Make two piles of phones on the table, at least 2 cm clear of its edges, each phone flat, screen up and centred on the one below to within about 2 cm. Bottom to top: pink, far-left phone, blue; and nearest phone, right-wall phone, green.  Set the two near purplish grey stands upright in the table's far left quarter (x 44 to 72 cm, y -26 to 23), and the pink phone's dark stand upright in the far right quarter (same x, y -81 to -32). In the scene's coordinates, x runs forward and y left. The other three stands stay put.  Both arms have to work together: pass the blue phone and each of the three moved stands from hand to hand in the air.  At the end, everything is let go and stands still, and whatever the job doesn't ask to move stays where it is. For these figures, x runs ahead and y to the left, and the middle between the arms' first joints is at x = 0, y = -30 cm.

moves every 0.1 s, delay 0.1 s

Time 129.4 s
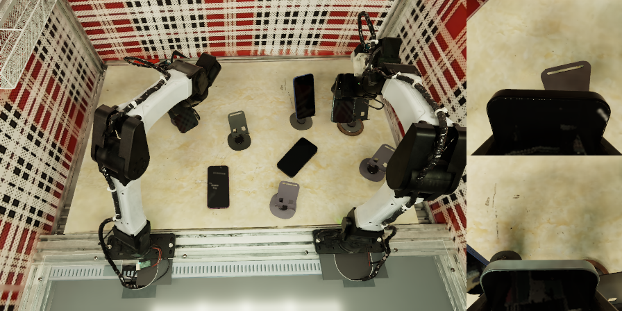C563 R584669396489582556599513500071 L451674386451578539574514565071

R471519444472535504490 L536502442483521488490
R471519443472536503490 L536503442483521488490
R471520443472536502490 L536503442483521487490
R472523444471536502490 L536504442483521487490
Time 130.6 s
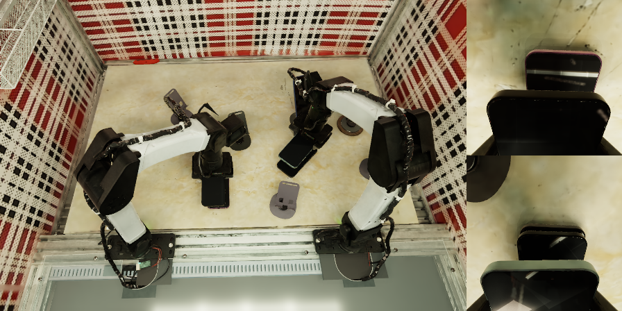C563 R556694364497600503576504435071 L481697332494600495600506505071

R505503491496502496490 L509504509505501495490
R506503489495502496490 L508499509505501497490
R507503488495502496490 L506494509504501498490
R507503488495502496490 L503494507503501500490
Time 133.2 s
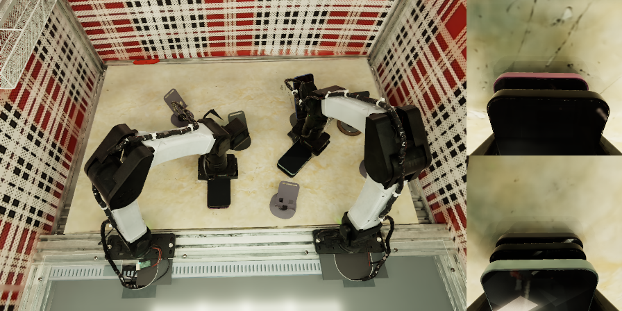C563 R557701361500600499574499432082 L485703335498600498600502504083

L497505498
L497504498
L499502498
R500490499 L499491498
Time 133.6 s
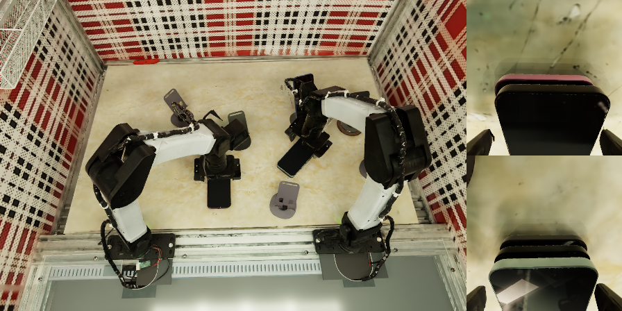C563 R556702362500600500573500432093 L485704335497600497600503504093

R500480499 L500481499
R501463502502498500500 L500465501
R501448506504495500500 L501449504
R503447513509488498500 L499446505502500498500
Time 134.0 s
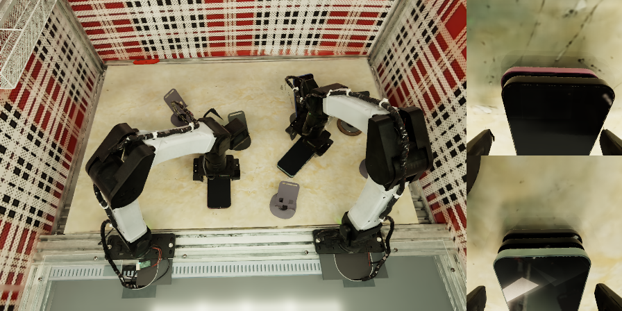C563 R556697363500600501573501432093 L484701334496600495600504504093

R506454516512481496500 L494451503
R509461520515474494500 L492467499
R510462526519470493500 L494479498
R509460533522467492500 L498485499
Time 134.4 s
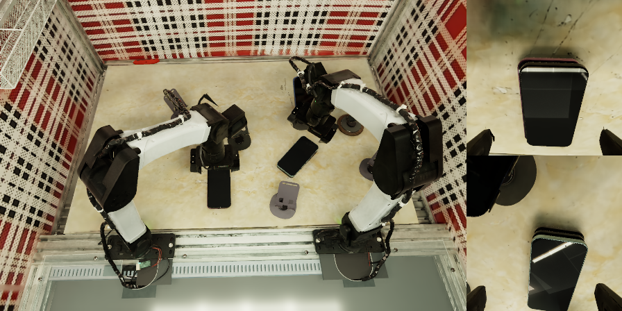C563 R556684367499599514583508446093 L483691336497600495600504505093

R508457539526466492500 L500486501
R507455544528465492500 L502486502503501497500
R506454545529464492500 L503486503503501497500
R504455547529464491500 L503487503503500497500
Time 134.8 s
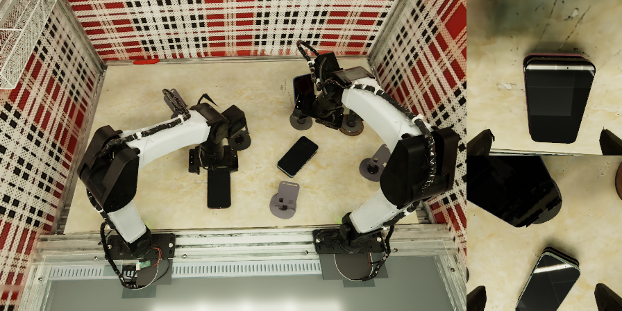C563 R559675375497595532596511476093 L483690335496600494600505505093

R501454548530465492500 L502490502
R498458545528468493500 L501496501
R496459542527471494500 L500499500
R493472541523477496500
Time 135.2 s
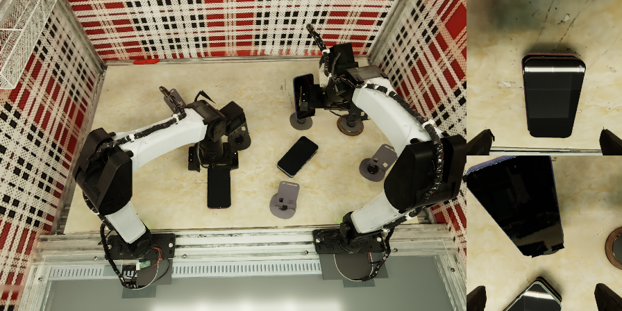C563 R561668385491586550600506508093 L483687336498600497600502505093

R491484542520481497500
R491494538515487499500
R492505533510492500500
R494505524507495500500
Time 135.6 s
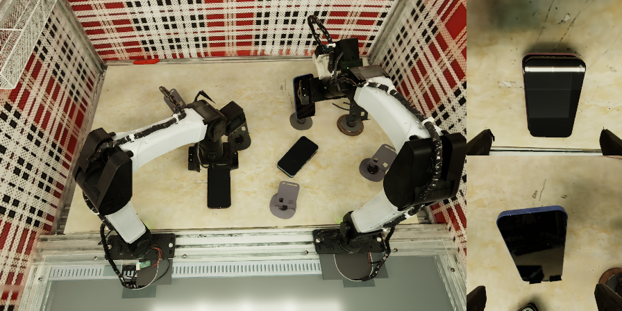C563 R560665393485579559597501524093 L483687336498600497600502504093

R496500518506497501500
R497494514506497501500
R497493512506498501500
R497494511505498501500
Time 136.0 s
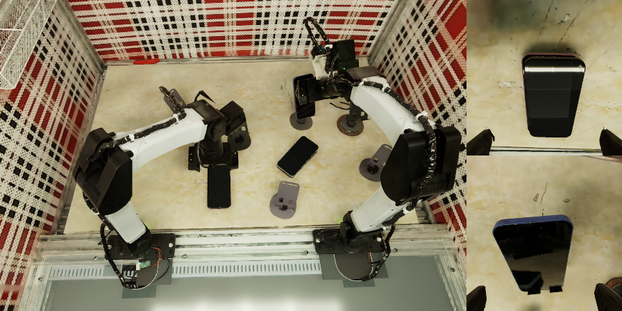C563 R559667395484579560597500526093 L483687336498600497600502505093

R498494511505498501500
R498495510504498501500
R499497507
R499497505
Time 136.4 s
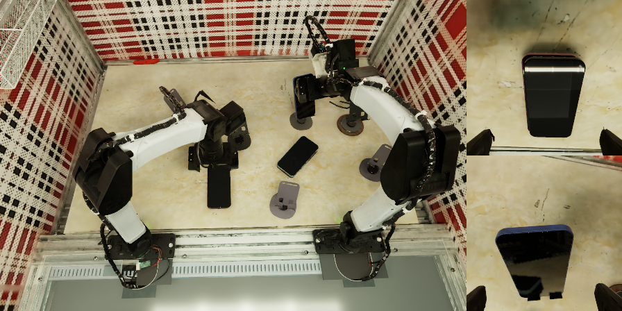C563 R558666397483577562596500527093 L483687336498600497600502505093

R499496503
R500497501
R500498501
R500498501
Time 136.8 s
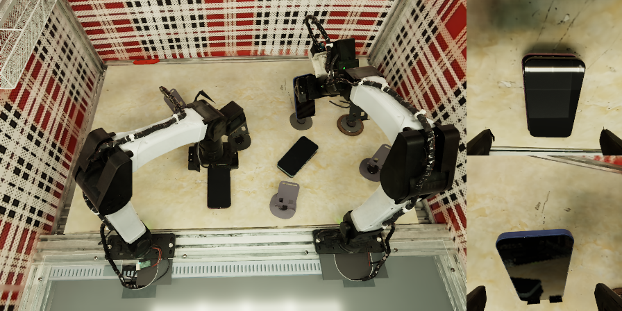C563 R558666398482576562596500528093 L483687336498600497600502505093

R500498501
R500498501
R500498500
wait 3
R498506504501499500500 L502498498503501502500
R496512509502498500500 L504495496506502503500
R495516511502497501500 L509488493514504505500
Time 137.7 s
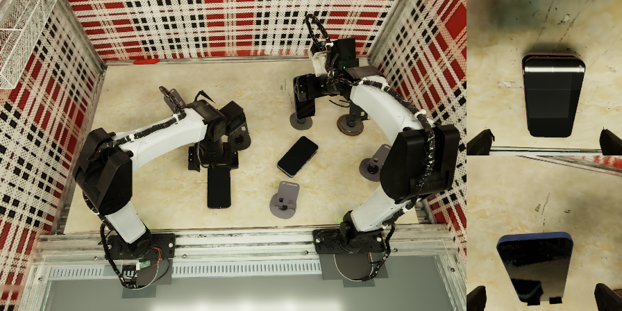C563 R558666399482575563596500528093 L483687336498600497600503505093

R494518510502497501500 L513481490520506507500
R495517506501497500500 L516472488529507508500
R496514504 L516465489535507508500
R497513503501497500500 L515462490539506508500
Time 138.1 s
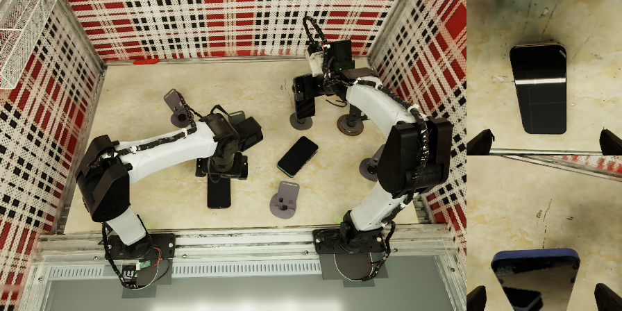C563 R557669403480574565595500530093 L490684330491599514599510495093

R496514502 L513461492541505508500
R496515502 L511461494543505507500
R497516502500497500500 L510460496544506507500
R497516501 L509462497543506507500
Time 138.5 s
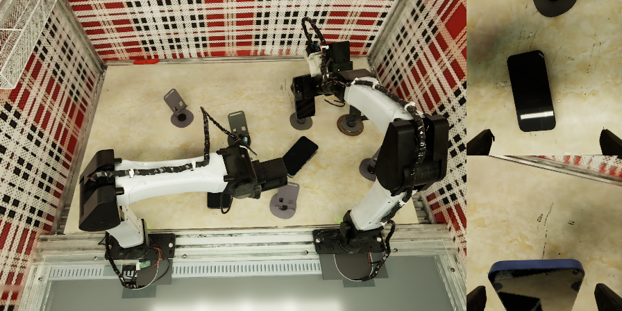C563 R556670405479572566595500531093 L497675322488586549597520487093

R496516501 L509464499543506507500
R497513500 L507470502538505506500
R498511499 L505471504535506505500
R499510497 L502479515528505503500
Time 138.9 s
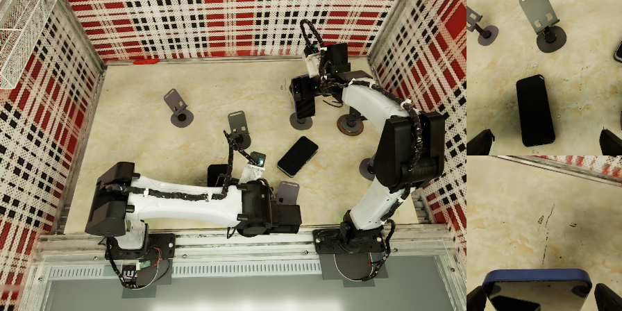C563 R555672406478572566595499533093 L502668318489564576594531487093

R499509496 L501486525523504502500
R499509496 L499495529517503502500
R499509496 L497500528512502503500
R499508496499499500460 L498497519509503502500
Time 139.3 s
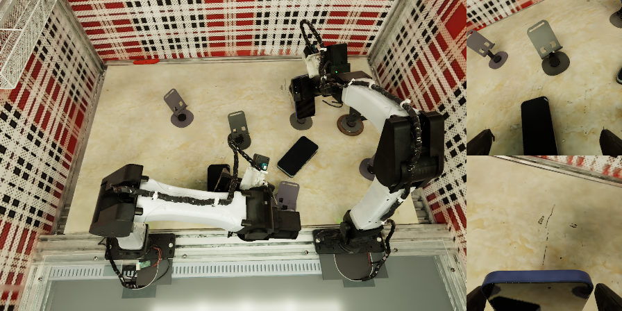C563 R555673406477572566594499533093 L503667323490551586593535490093

R499506497499499500460 L499492511507503500500
R499503498500499501460 L498490506506503500500
R500503498499500500460 L497490504506502500500
R500503498499500500460 L495491504506501501500
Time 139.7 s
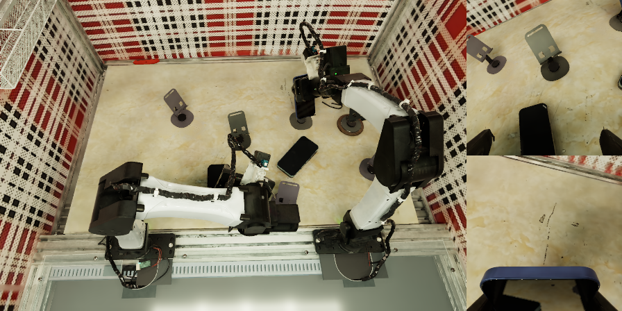C563 R555674406477571566594500534071 L504668326491550586593535489093

R500503497499500500460 L494492504506501501500
R500494498 L495493504505501501500
R500485499 L497494503504501501500
R499471499 L499496502
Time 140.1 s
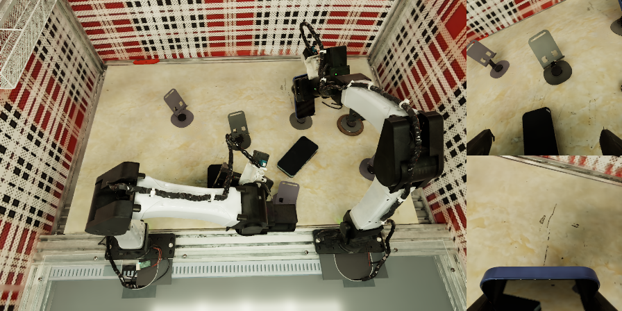C563 R555674406477571566594500534071 L502666326492546588593536490093

R497456500498500500490
R490453497498501502490
R484457492497503503490
R473477477490505505490
